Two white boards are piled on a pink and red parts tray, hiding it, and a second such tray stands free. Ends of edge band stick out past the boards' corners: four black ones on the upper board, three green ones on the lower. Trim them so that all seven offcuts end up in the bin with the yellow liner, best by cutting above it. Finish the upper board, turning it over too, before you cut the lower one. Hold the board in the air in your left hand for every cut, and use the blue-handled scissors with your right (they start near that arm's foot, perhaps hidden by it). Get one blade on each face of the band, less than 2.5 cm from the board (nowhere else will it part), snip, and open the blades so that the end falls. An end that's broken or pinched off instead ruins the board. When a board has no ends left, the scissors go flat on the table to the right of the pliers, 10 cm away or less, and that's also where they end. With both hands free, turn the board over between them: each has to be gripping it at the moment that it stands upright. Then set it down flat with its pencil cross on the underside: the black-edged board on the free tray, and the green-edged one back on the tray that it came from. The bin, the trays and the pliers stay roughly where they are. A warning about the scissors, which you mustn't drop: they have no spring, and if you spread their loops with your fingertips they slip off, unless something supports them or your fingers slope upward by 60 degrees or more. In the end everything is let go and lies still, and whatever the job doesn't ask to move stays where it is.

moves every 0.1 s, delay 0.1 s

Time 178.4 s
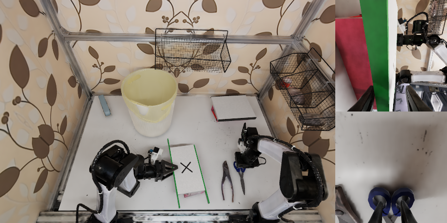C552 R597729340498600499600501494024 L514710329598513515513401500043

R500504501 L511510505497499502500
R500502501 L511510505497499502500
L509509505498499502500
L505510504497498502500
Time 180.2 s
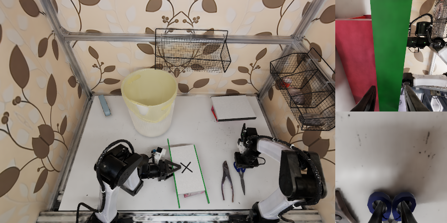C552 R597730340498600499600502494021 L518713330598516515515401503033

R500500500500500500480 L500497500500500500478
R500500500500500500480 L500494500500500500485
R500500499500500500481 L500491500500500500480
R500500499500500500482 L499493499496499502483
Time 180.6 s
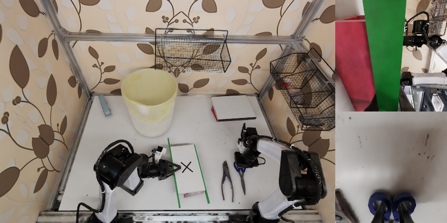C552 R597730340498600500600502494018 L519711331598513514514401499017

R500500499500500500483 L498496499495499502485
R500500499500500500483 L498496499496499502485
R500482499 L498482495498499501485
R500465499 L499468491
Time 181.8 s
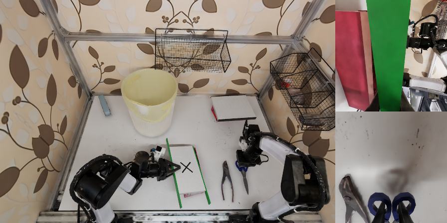C552 R597723339498600498600502494017 L518706329597521516520402508016

R500496504 L502486500505502496490
L502490499504502497490
L501494499502501498490
L501496499
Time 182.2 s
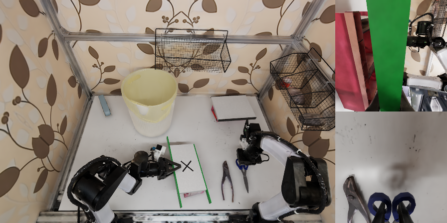C552 R597721340498600500600502494017 L518703329597517516517402504016

hold
hold
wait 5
R496488508507498499490 L500481498504498501490
R492475517516497498490 L500462494508496502490
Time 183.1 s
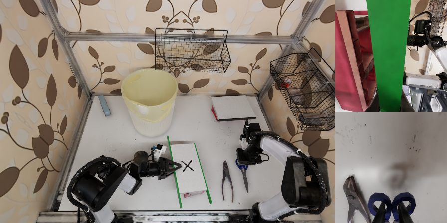C552 R597721341498600500600502494017 L518701328598516515516401503016

R488462523523496498490 L499447493512494503490
R486455526527496498490 L498448495512492506490
R487455525528497498490 L496459504509489509490
R487456524527497499490 L495464512507487512490
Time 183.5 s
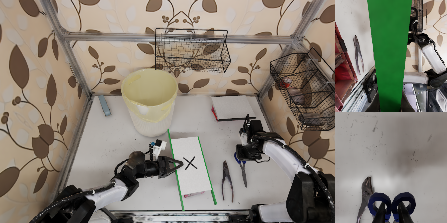C552 R593710346498598521600502500017 L518679323598509519511402487016

R488457525528498500490 L492463519507487512490
R488458527528498500490 L490460521509487512490
R487459531529498501490 L487457523510487511490
R486459533529498502490 L485455524511488510490
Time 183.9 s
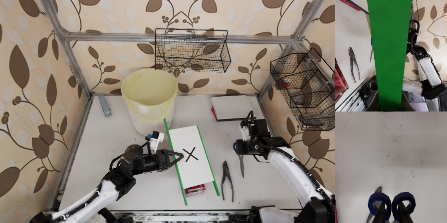C552 R589696352496589546600502505017 L517663325595512528518404478016

R486457535530498503490 L484452525512488509490
R486454536531498504490 L483450526513488508490
R486449536532498504490 L482448526514488508490
R486446536533497505490 L481445526515489508490
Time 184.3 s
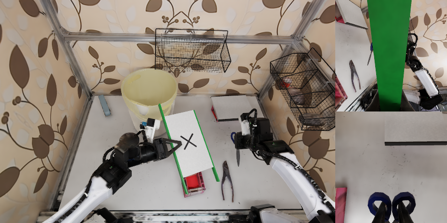C552 R584685360491575566599503510017 L514647330592513537525409468016

R485442534534497505490 L481444527515489508490
R485438532534497505490 L482446529515489508490
R483434528535496505490 L482452530514489508490
R484431525535496505490 L480455531513489508490
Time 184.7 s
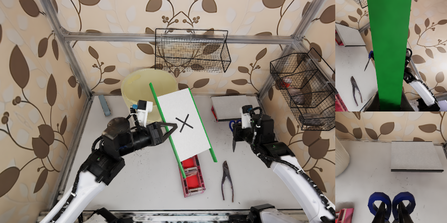C552 R579670369485552584599504515017 L508624337588508547532417455016

R486427520536496505490 L477455534513489508490
R486425516537496505490 L475454535514489508490
R486423510537495506490 L473455536514490507490
R486421506537495506490 L472458535514492507490
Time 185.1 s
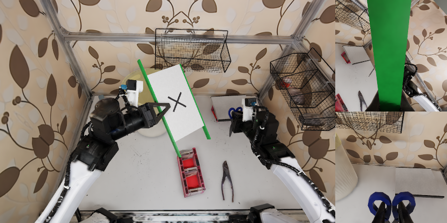C552 R576656374481530593598504518017 L501611345583506556540424449016

R485419501537495506490 L470462538513493507490
R484417498537495506490 L468466540513493507490
R484419495536495506490 L469474538511494506490
R486422494534495507490 L470480536510495505490
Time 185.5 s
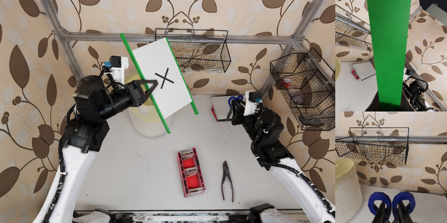C552 R571639375476504597597503524017 L491597356578501563547433443016

R488429494531496506490 L474486531508497505490
R487430494529495507490 L474488531508497504490
R485429493529495507490 L472488532508497504490
R485432491528495507490 L472488531508497503490
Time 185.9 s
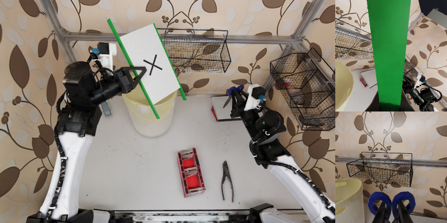C552 R567624376472482594596502529017 L482594366575500566551438441016

R483433490528495507490 L470486533510497503490
R482435490528494508490 L469486534510497503490
R482439490527495508490 L471486531510497504490
R480441491526494508490 L470486532510496504490
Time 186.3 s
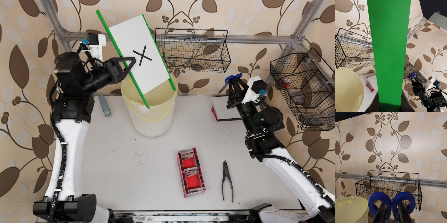C552 R560611377468463587594501535017 L473592375574497567554441439016

R477443491526494509490 L469487532510496504490
R477445492525494509490 L469488532510496503490
R473452493524493510490 L468490534509495503490
R471457494524493510490 L467491535508495503490
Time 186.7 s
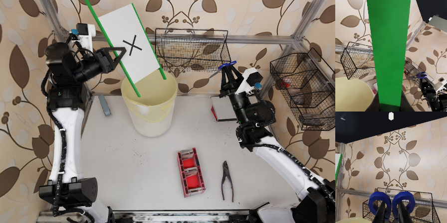C552 R551598379465446577591501542017 L465588384573494568556447436016

R470461494523492510490 L467491534508495503490
R467467493522492511490 L475494525506495502490
R466471491522491512490 L483499516503495501490
R469475489521492512490 L491500509502496501490
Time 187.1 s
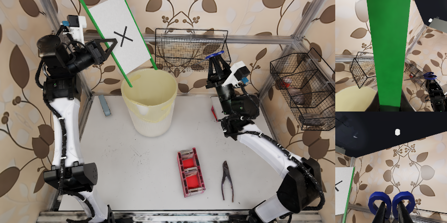C552 R536590382464430562586500551017 L457586392572491569558452434016

R469483486521491513490 L492499507502496501490
R468488484520491513490 L492499507501496501490
R472491483519492513490 L491499508501496500490
R475497482517492512490 L493500508501496500490
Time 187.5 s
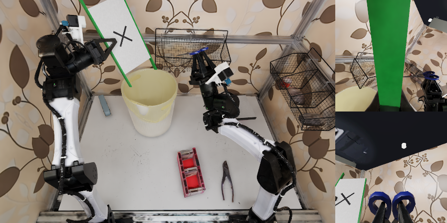C552 R525588382465420548582500558017 L458585391572490568558454433016

R481500481515493511490 L493504509499496500490
R485501482513494511490 L493505509499497500490
R488502483511494509490 L495503506
R490503486509495508490 L496502502
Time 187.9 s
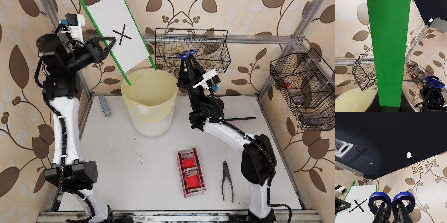C552 R516589379470412536578499563017 L456586393571490570559454434016

R494503489507496506490
R494502493506497505490 L501498497
R493501496505497504490 L502498497
R493501498504497503490 L502498497
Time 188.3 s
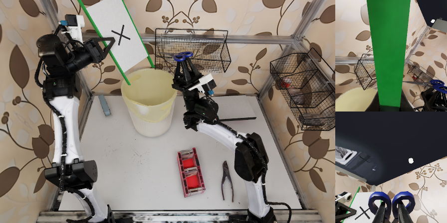C552 R514589376474408529576499565017 L455586394570491571560454435016

R491503499503496502490 L501498498
R489504500502496502490 L501499498
R489504500502496502490 L501499498
R490506501501497501514 L501499498
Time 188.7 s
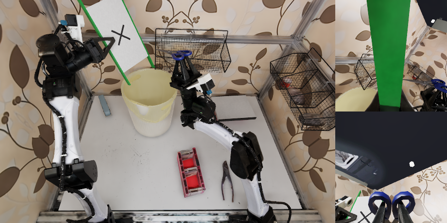C552 R512587376476406525575498567017 L455586394570491571560453435016

R493507501 L501499498
R495507502 L501499498
R496506501499499500488 L501499499
R496506501499499500488 L501499498
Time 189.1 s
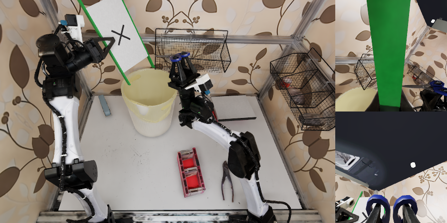C552 R511587376476406523574498567027 L455586394570491571560453435016

R496506501499499500492 L501499499
R496506502499499500493 L501499499
R498505502499499500494 L501499499
R499502502499500500495
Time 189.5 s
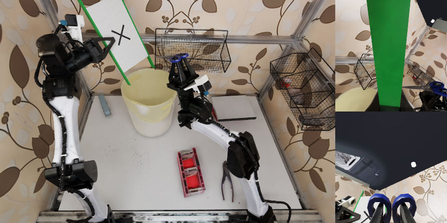C552 R510589376476406523573498568022 L456586394570491571560454435016

R501500500500500500495
hold
R501500500500500500514
hold
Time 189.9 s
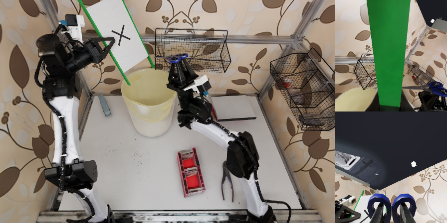C552 R510589376476406523573498568024 L456586394570491571560454435016

R500500501500500500496
R500500501500500500490
R500500500500500500495
hold
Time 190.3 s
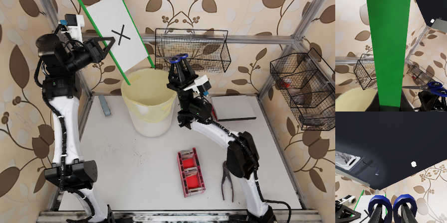C552 R510589376476406523573498569025 L456586394570490571560454434016

hold
hold
R500500501500500500507
R500500501500500500507
R500500501500500500512
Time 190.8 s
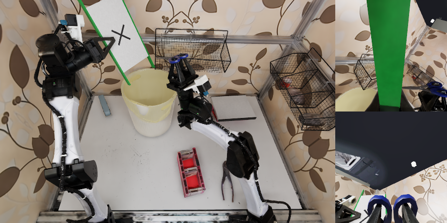C552 R510589376476406523573498569029 L456586394570490571560454434016

R501500500500501500508
R501500500500501500512
R501499500500501500508
R500500500500501500513
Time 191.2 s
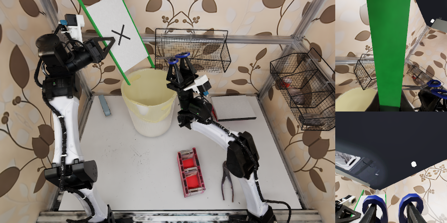C552 R510589376476406523573498569043 L456586394570490571560454434016

R500500500500501500509
R501500500500500500505
hold
hold
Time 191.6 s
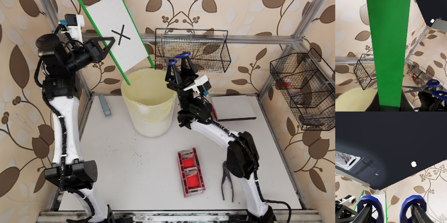C552 R510589376476406523573498569054 L456586394570490571560454434016

hold
R497502499
R494505498
R492507498
R489510497
R487512502
R487512507
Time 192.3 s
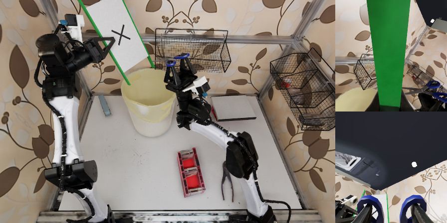C552 R508590375476406522572498569054 L456586394570490571560454434016

R487512511
R488508512
R490505510
R491502510
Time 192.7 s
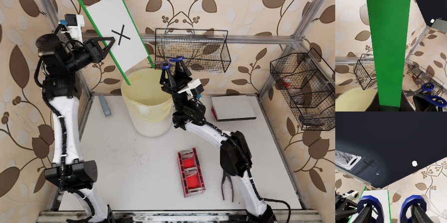C552 R505594378476405522572498569054 L456586394570490571560454434016

R492500510
R493499510
R493500510
R493501512
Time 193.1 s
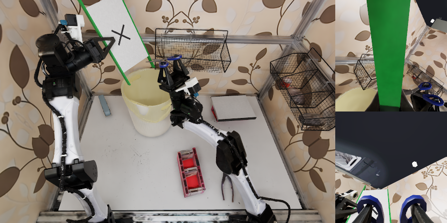C552 R503594380477405521572498569054 L456586394570490571560454434016

R493501513
R494501511
R494501509498501498495
R496501506498500498495
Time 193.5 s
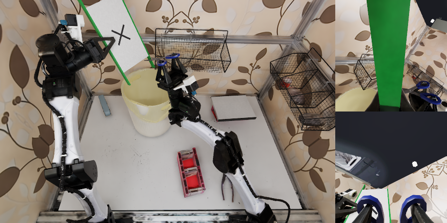C552 R502594381477405521572498569053 L456586394570490571560454434016

R497501504498500499493
R498501504499500499493
R498501504499500499493
R498500503499500499493
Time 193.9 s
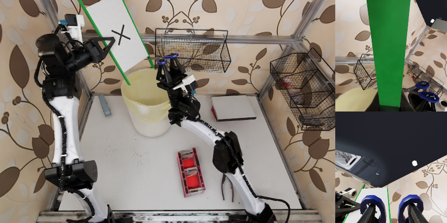C552 R501594382476405522572498569044 L456586394570490571560454434016

R498501502499500499493
R498501501499500499493
R498501501500500500493
R499501501500500500493
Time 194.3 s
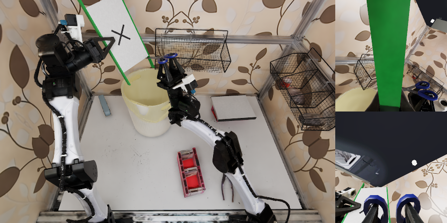C552 R501594383476406523573498569034 L455586394570490571560454435016

R499501501500500500493
R500501501499500500495
R500501501499501500493
R501501501499501500507
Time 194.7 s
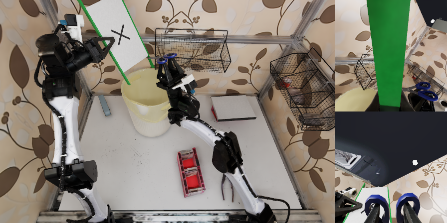C552 R500594382476406522572498569032 L455586394570490571560454435016

hold
hold
hold
R501499501499501500514
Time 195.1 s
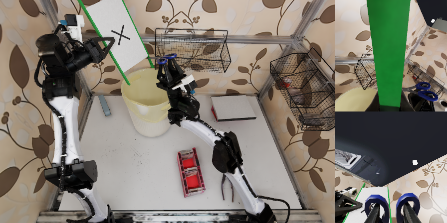C552 R500595382476406522572498569032 L455586394570491571560454435016

R501498501
R502496499
R504493495502500501495
R504492493503499502504
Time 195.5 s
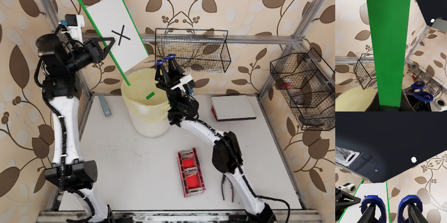C552 R499596384475407526573499568044 L456586394570491570560454434016

R504492493503499502500
R505492493503499502511
R504492493503499502506
R504493494503499501500
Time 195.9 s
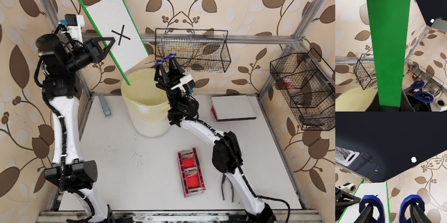C552 R499596384475407526573499568052 L456586393570491570560454434016

R503493494
R502495496
R502496496
R502496497
